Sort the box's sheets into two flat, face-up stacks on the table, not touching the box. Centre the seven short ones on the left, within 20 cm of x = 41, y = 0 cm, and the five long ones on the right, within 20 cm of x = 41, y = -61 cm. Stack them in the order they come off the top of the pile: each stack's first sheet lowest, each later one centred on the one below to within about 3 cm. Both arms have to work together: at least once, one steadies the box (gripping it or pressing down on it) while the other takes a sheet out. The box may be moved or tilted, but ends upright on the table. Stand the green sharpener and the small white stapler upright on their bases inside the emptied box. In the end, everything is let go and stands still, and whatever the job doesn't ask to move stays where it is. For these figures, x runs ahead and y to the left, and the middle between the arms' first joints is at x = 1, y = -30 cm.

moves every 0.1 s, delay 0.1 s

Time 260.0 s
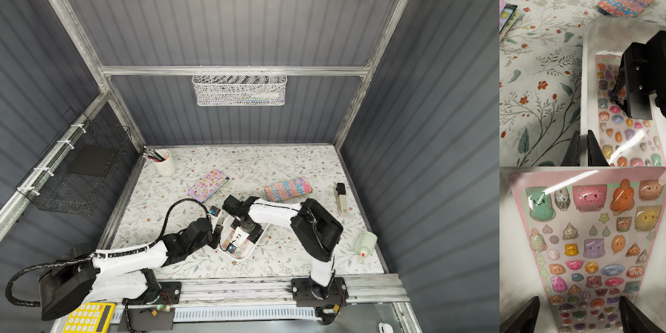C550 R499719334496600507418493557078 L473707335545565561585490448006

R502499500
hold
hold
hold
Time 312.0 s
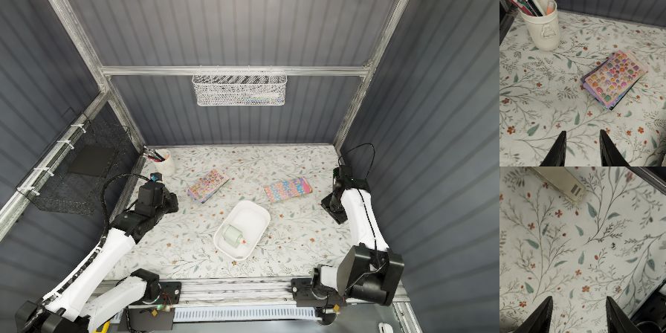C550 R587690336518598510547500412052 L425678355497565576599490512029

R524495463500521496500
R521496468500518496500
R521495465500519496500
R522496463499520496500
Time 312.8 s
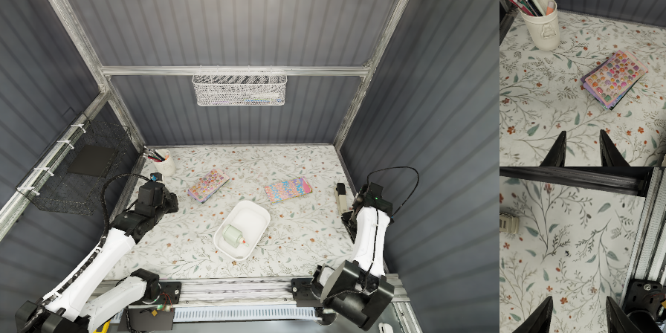C550 R599690317521598502509500400052 L425678355497565576599490512029

R508496464499519497500
R507497463498520497500
R508498454498525497500
R508497451498527497500
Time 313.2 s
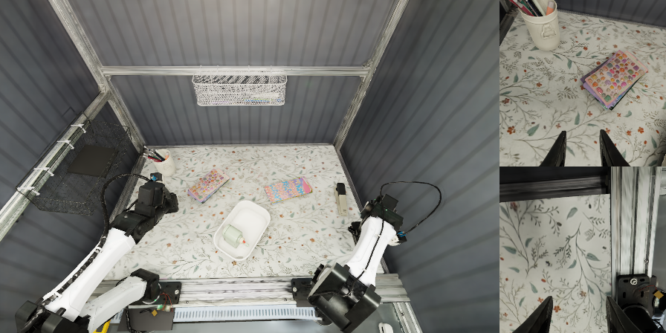C550 R602690304521598497484500401052 L425678355497565576599490512029

R507497450498526497500
R506498450497525498500
R504498451497521498500
R502499452497518499500
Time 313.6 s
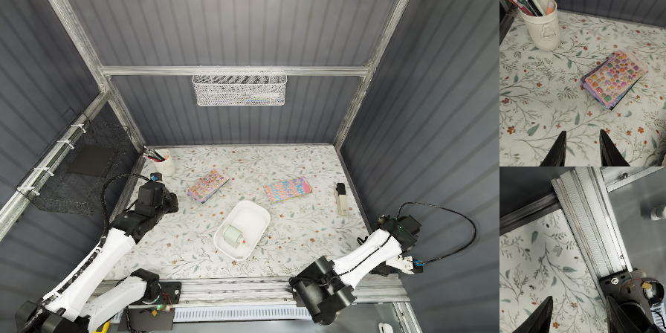C550 R605691291520597490457500410052 L425678355497565576599490512029

R500498457497514499500
R499498458498512499500
R499499460498509499500
R500499462499508498500
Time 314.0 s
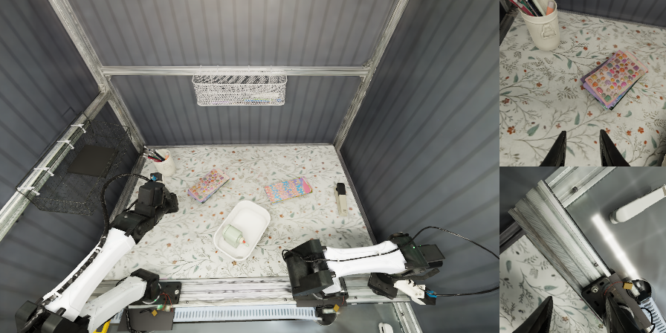C550 R605691276516598485438498421052 L425678355497565576599490512029

R501498472498504497500
R503497478498502497500
R504497482498501498500
R503498482499502498500
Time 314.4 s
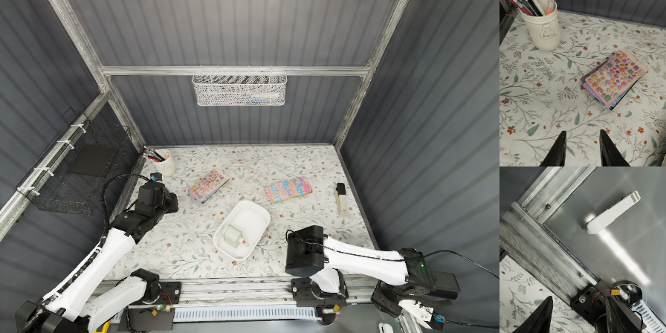C550 R604692267515598484432498427052 L425678355497565576599490512029

R503497484499502498500
R504496487498502497500
R504495490498501497500
R504495490498501497500
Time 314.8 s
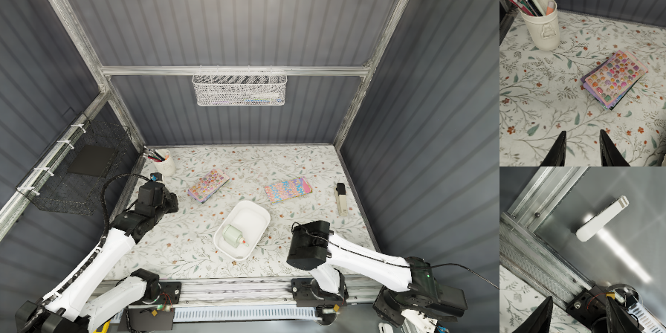C550 R604692263514598484429498429052 L425678355497565576599490512029

R504495489498502498500
R504495489498502498500
R504494492498501497500
R505493494498500496500
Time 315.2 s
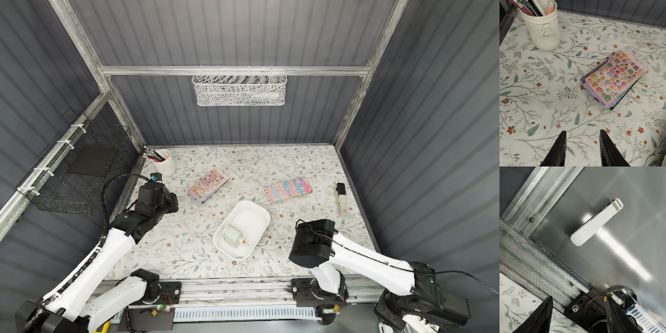C550 R604693261512598484427498432052 L425678355497565576599490512029

R505492497497500496500
R504492497497500497500
R504492498498500497500
R503492497498500497500
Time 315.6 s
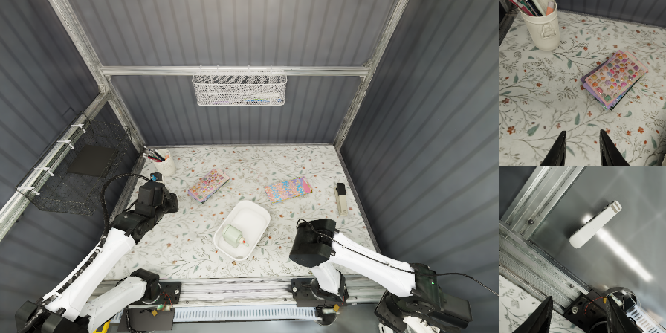C550 R604693260513598484427498432052 L425678355497565576599490512029

R503492497498500497500
R503493498498500497500
R502495499
R501497499
hold
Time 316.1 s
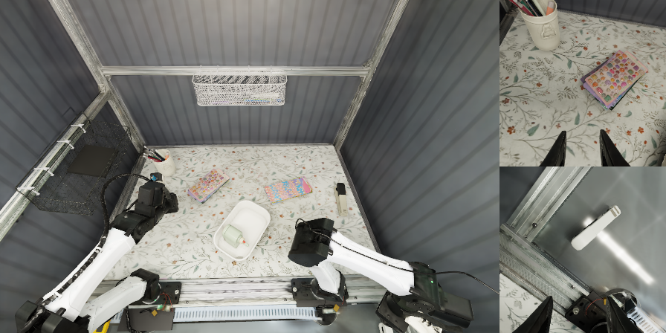C550 R605691260516597483427499432052 L425678355497565576599490512029

hold
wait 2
R502504496498506500500
R503507492497512500500
R505512488496519499500
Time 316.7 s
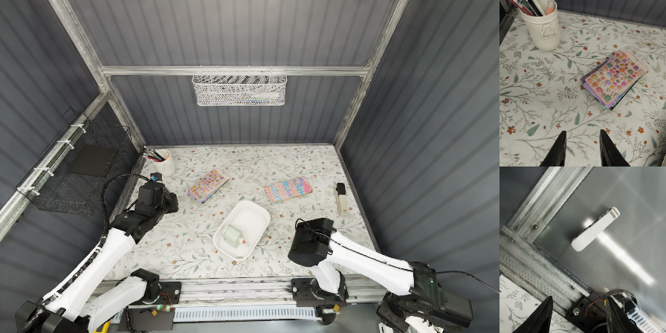C550 R606691259516597480425499434052 L425678355497565576599490512029

R505517486496524500500
R505521485496527500500
R504522485495528500500
R504521484495529500500
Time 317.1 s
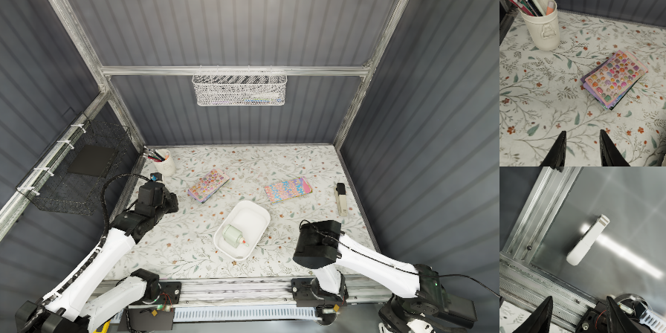C550 R609695254511595472411498455052 L425678355497565576599490512029

R504521483494530499500
R503521483494530499500
R502520484494529499500
R499516489495522500500
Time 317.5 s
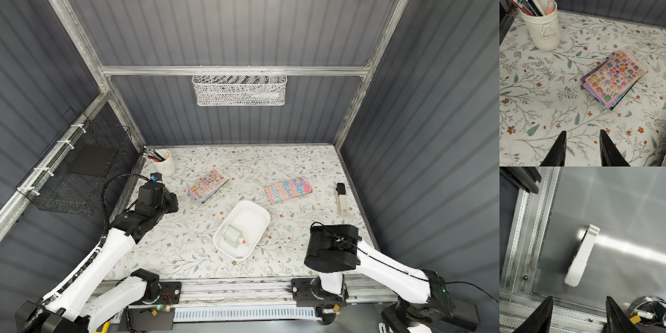C550 R611699250506594466403498477052 L425678355497565576599490512029

R498515490495520500500
R498514492496518501500
R497515492496517502500
R496514494497515502500
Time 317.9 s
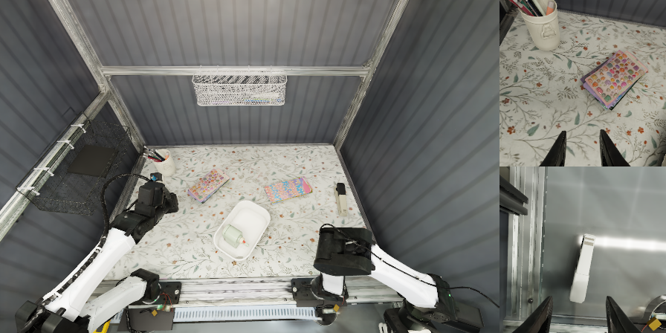C550 R613702247501593463400499494052 L425678355497565576599490512029

R496511494496513502500
R496511494496513502500
R497511493497513502500
R497510495497511502500
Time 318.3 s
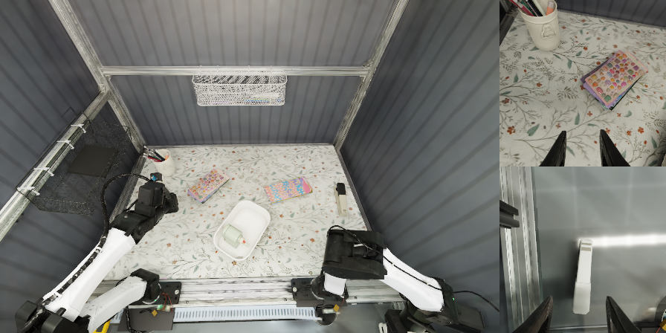C550 R613705245497592461400499507052 L425678355497565576599490512029

R496507496497508502500
R496504497498506502500
R495503498498504503500
R495503499499503503500
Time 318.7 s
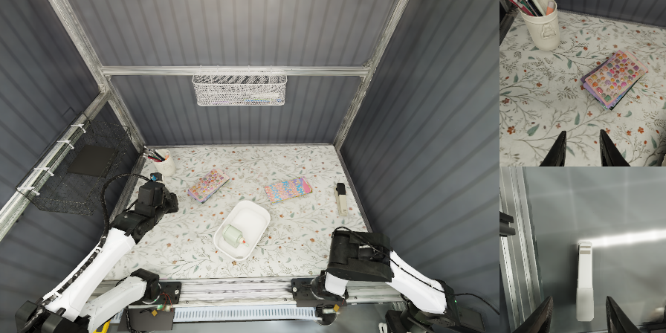C550 R614705244496592460401500512052 L425678355497565576599490512029

R495502499498502503500
R495502499498502503500
R496502499499501503500
R497502500
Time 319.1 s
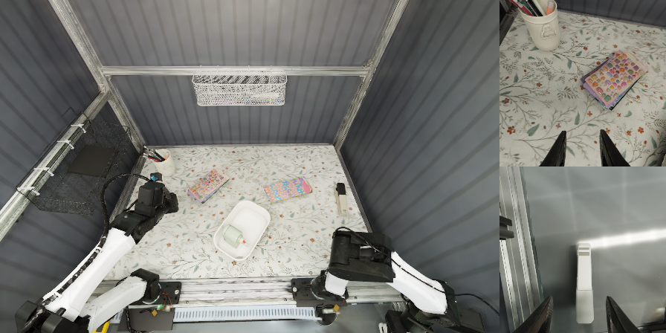C550 R613706244494591459401499513052 L425678355497565576599490512029

R498501501
hold
hold
hold
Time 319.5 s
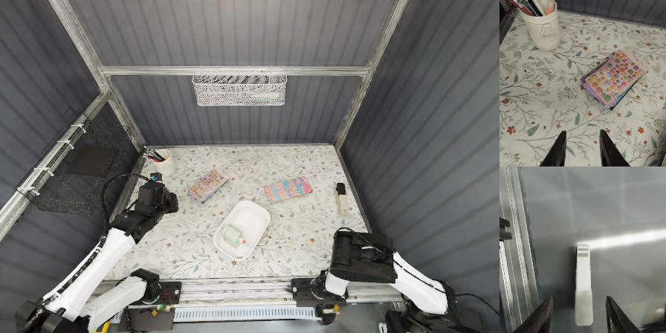C550 R613706244493591458401499513052 L425678355497565576599490512029

hold
hold
hold
hold
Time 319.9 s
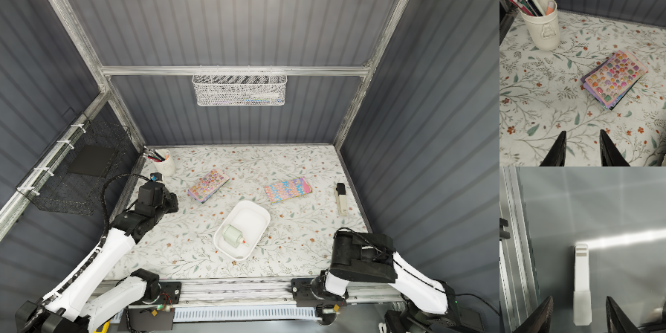C550 R613706244493591459401498513052 L425678355497565576599490512029

hold
R500508498
R500515497
R499525495
R497532494
R498532493
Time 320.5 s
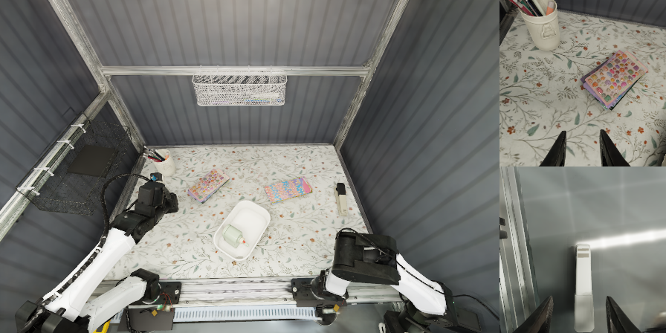C550 R612711244492591459401497513052 L425678355497565576599490512029

R500529492
R502519494499499498460
R502512496500499498460
R501506497500499498474
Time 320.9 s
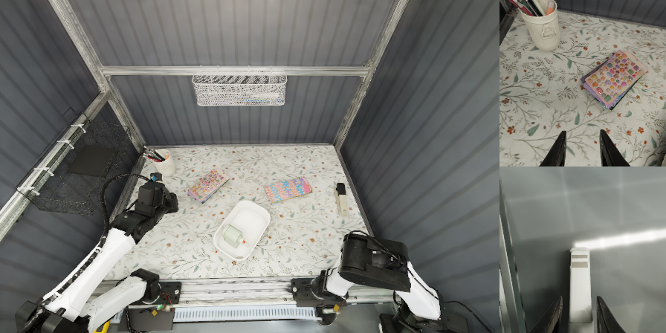C550 R613717242492591459401498514021 L425678355497565576599490512029

R499505498500499499488
R497505499501499500488
R497505499501500500488
R497492500
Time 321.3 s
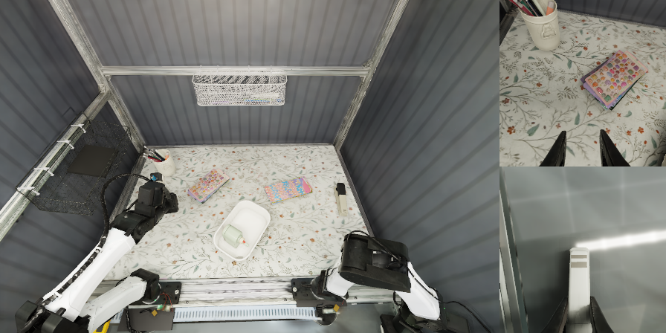C550 R613717241493590458401499513021 L425678355497565576599490512029

R497479502
R499460506
R501444510
R502439514
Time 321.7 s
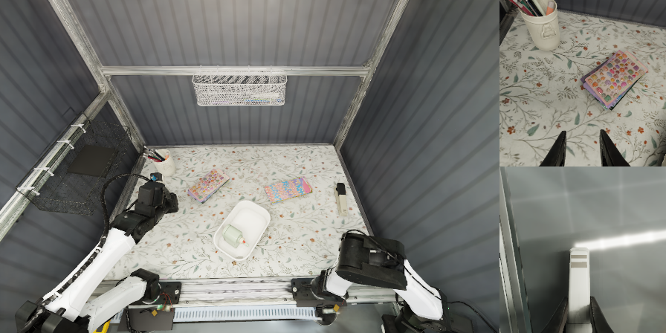C550 R614706242494590458401500513021 L425678355497565576599490512029

R498444520
R492465517502501503490
R489481512502502503490
R490492507501502502490
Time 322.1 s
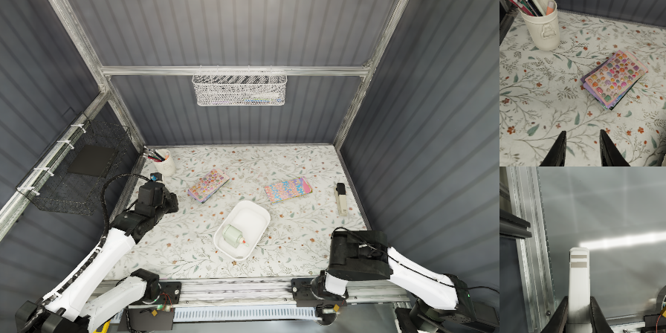C550 R614697245493591459401498512021 L425678355497565576599490512029

R494493504
R498493503
R500493503
R500493502
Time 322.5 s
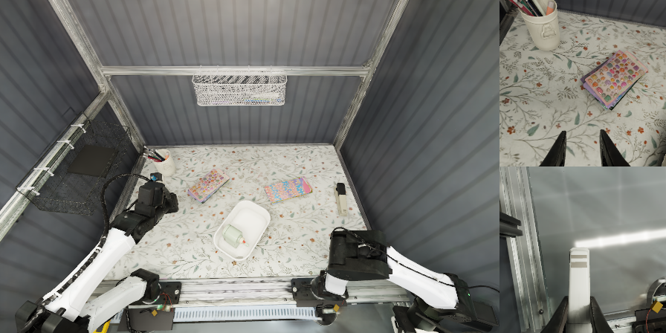C550 R613696246492591459401497513021 L425678355497565576599490512029

R501495501
R502496499
R502498499
R502499499
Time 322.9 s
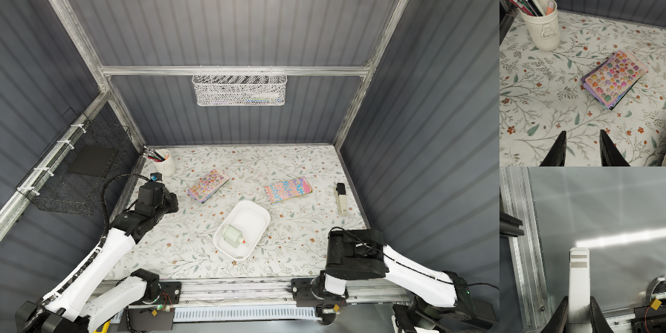C550 R613695246493591459401498513021 L425678355497565576599490512029

hold
hold
R499499507500493500490
R498498515500487500490
R495498525500479500490
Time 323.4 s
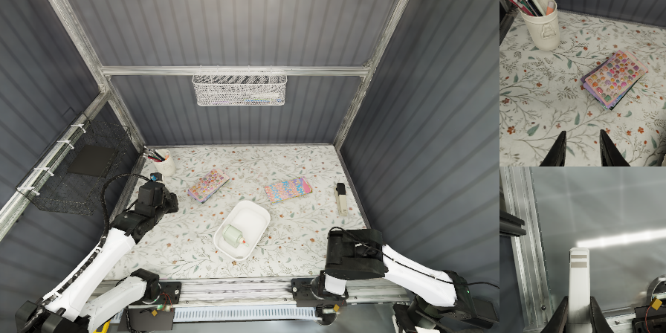C550 R614693248497591458400501509021 L425678355497565576599490512029

R490502530501475503490
R487505531501473505490
R487506531501472506490
R487507532501472506490
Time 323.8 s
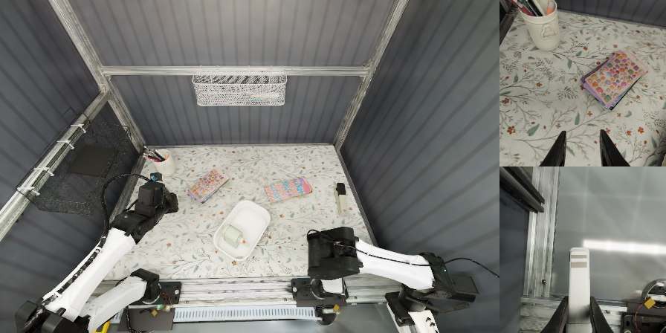C550 R612691258512590457402503480021 L425678355497565576599490512029

R487507532502471506490
R488507532502471506490
R488507532501471506490
R490508533501471506490
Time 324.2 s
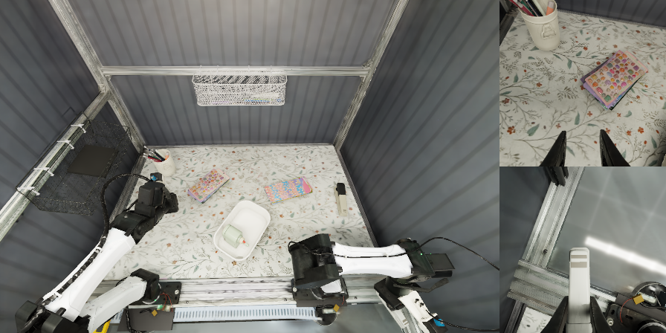C550 R610690267522590461410502456021 L425678355497565576599490512029

R490509532500472506490
R491509532500473506490
R492509532500473506490
R492509532500473505490
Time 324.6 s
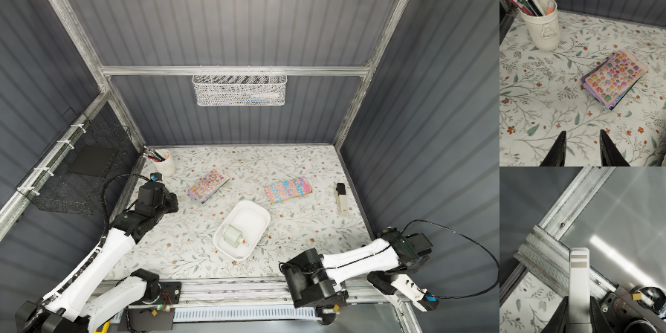C550 R608689279532590470430501429021 L425678355497565576599490512029

R492509532499473505490
R492508533499473505490
R492508533499473505490
R491507535499473504490
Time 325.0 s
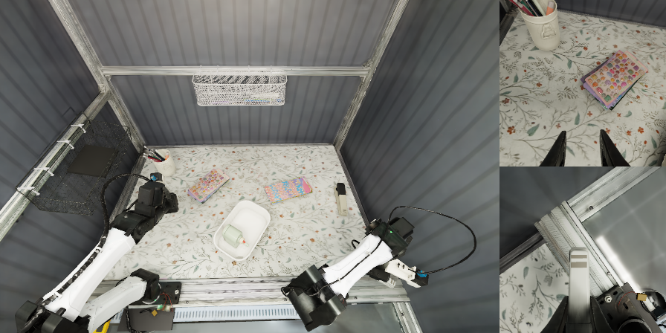C550 R607689290538590480453500411021 L425678355497565576599490512029

R490507538499472504490
R489506540499473503490
R490505540499474503490
R491503541500474502490
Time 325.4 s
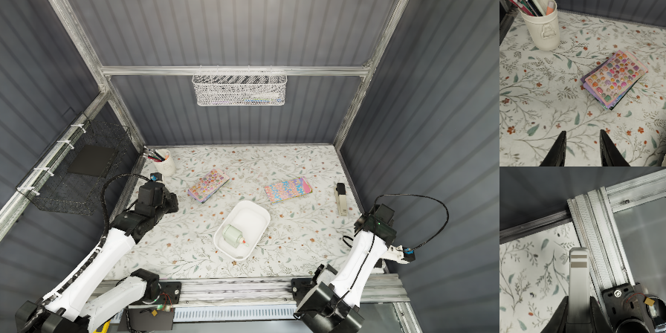C550 R603689302541591491482499402021 L425678355497565576599490512029

R492502544500474502490
R492500547501474501490
R492500548501473501490
R488500547502473501490
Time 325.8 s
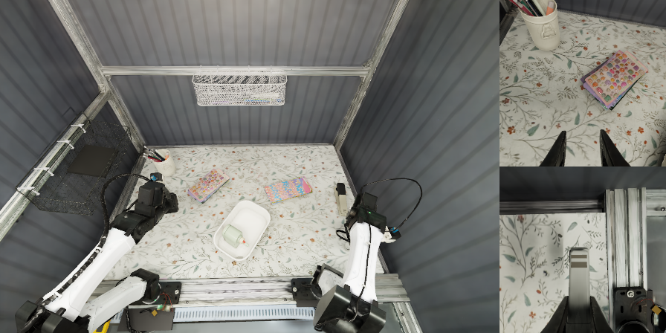C550 R599690314541591500509496400021 L425678355497565576599490512029

R485500545502473501490
R477501543502472501490
R472502542502472501490
R479502530502480501490
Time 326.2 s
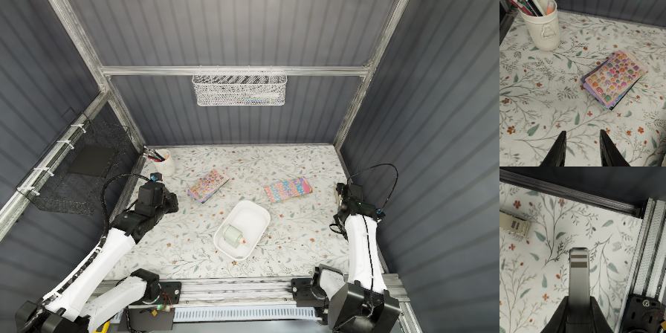C550 R592690325539591512536497407021 L425678355497565576599490512029

R479501530501480501490
R476501532501479501490
R479501529501481501490
R476502531502480502490
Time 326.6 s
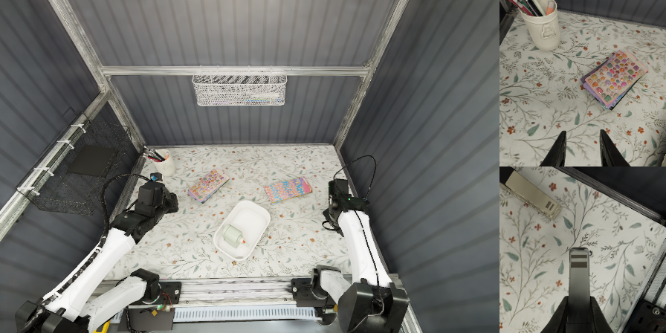C550 R586690332536591518552496415021 L425678355497565576599490512029

R474502533501478501490
R477501529501481501490
R474501532502480502490
R473501533502478502490
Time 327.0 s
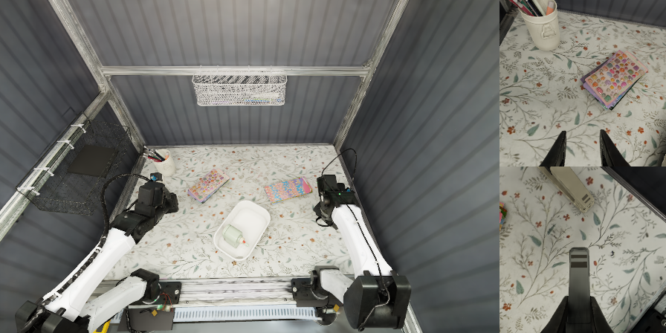C550 R580690338533591524566496425021 L425678355497565576599490512029

R476502529502481502490
R474502532502479502490
R471502533501477502490
R463501536501473502490
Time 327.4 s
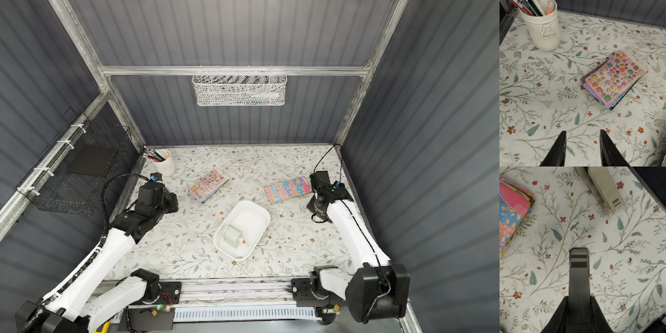C550 R571690346526592530581496442021 L425678355497565576599490512029

R458502535502470502490
R454503525502470502490
R451504516502469502490
R463503511502478502490
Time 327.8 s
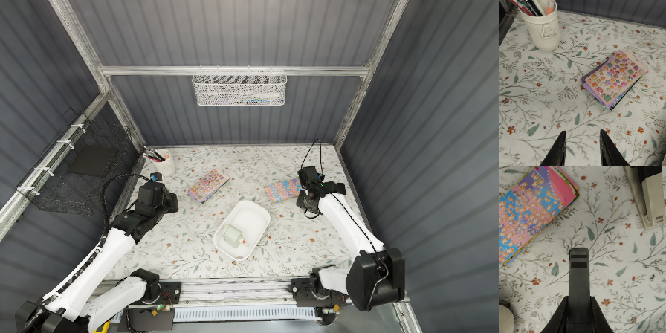C550 R559690351516592536594496467021 L425678355497565576599490512029

R463505507502478503490
R461506504501477502490
R467507503501481502490
R463509501500480502490
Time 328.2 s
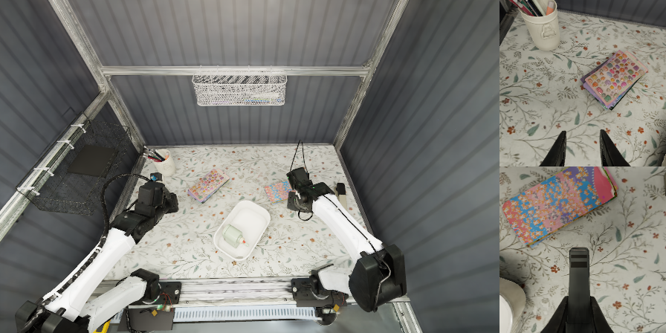C550 R550690351509592539599497484021 L425678355497565576599490512029

R460510500500478502490
R465511500499481502490
R461512499499479502490
R459512499499477502490
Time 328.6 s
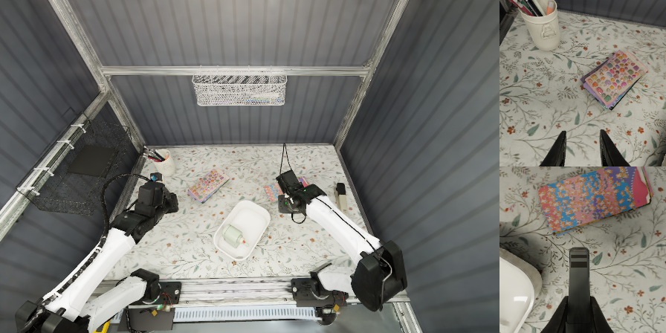C550 R541691350502592540600497501021 L425678355497565576599490512029

R464511500499480502490
R460511500500478502490
R457509500500477503490
R461507500500480503490
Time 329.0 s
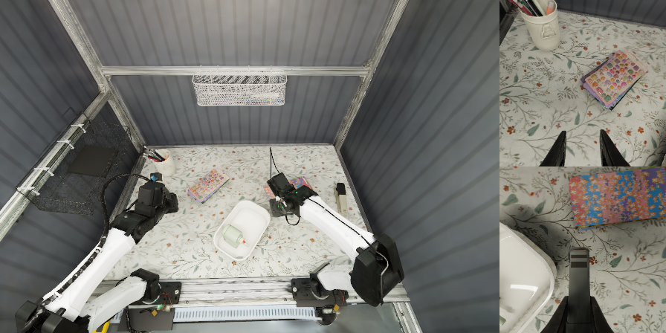C550 R529693348494592538597497524021 L425678355497565576599490512029

R458506501500478503490
R455504502501477504490
R459502503502480504490
R460503502502480504490
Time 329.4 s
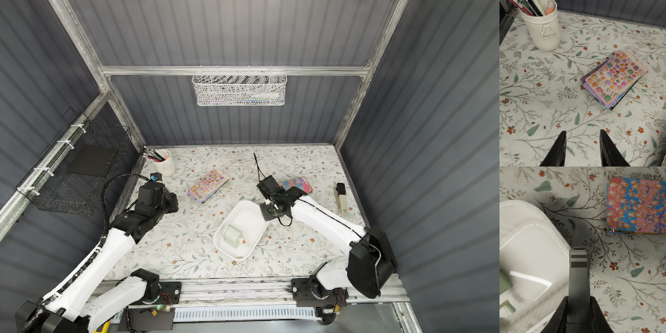C550 R520695346488593535591497540021 L425678355497565576599490512029

R463503502501481504490
R463503502501482504490
R467502503501484504490
R471502502501486504490
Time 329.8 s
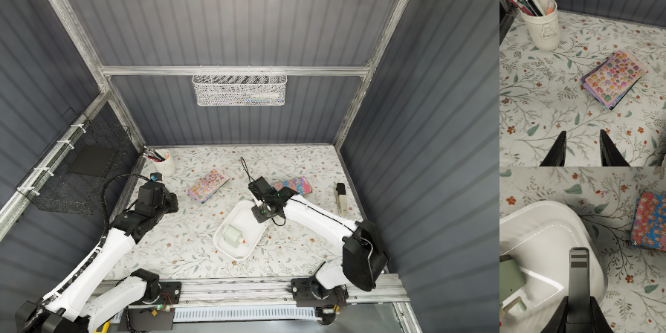C550 R512695346483593533584497554021 L425678355497565576599490512029

R474501503501488504490
R476502502501489504490
R477502502500490504490
R478502502500490504490
